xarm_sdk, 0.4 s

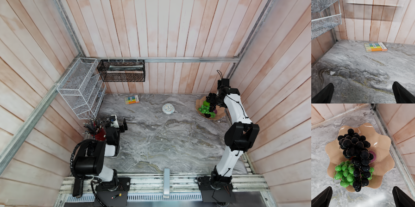R 470 -392 205, 44 -22 -87, -44 -90 1, 94. L 380 321 119, 98 9 -20, 10 -99 4, 94. Camera -118 47 909, 64 0 -77, -1 -100 -1
right.set_servo_cartesian([470.1, -391.6, 205.4, 179.7, -29.4, -25.7])
right.set_gripper_position(846)
left.set_servo_cartesian([380.0, 320.7, 118.8, 169.4, -78.2, 16.3])
left.set_gripper_position(850)

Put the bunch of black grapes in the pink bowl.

right.set_servo_cartesian([463.6, -393.2, 215.4, 179.4, -30.3, -25.4])
right.set_gripper_position(850)
left.set_servo_cartesian([380.0, 320.8, 118.9, 169.3, -78.3, 16.3])
